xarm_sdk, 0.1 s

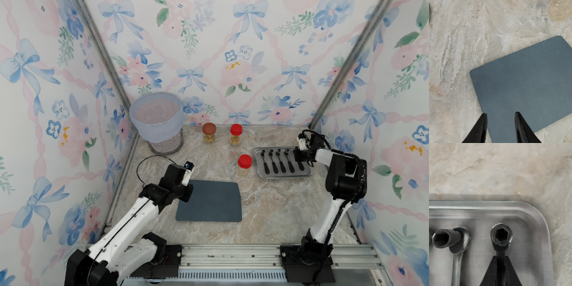R 493 -407 34, 57 2 -82, 6 -100 2, 10. L 240 191 144, 51 -24 -83, -43 -90 0, 31. Camera -117 74 901, 63 0 -78, 0 -100 1
right.set_servo_cartesian([493.4, -407.4, 33.7, 178.4, -34.5, 4.3])
right.set_gripper_position(89)
left.set_servo_cartesian([239.5, 191.1, 144.5, 179.9, -34.1, -25.6])
left.set_gripper_position(282)

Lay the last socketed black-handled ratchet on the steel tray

right.set_servo_cartesian([488.9, -400.7, 23.2, 180.3, -33.5, 4.3])
right.set_gripper_position(0)
left.set_servo_cartesian([239.7, 191.0, 144.9, 179.9, -34.1, -25.6])
left.set_gripper_position(292)
